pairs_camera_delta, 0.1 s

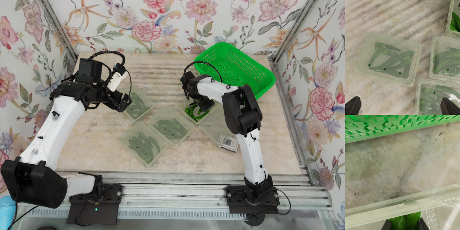R 176 -52 1042, 43 22 88, 50 75 -43, 26. L -199 -71 801, 33 -3 94, 83 49 -27, 89. Camera 885, 1 -51 -86

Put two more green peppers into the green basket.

R: position x=-2 y=-6 z=-17 rotation rx=-0.5 ry=+0.0 rz=-0.1 grip=-2 | L: position x=+0 y=+0 z=+0 grip=+1
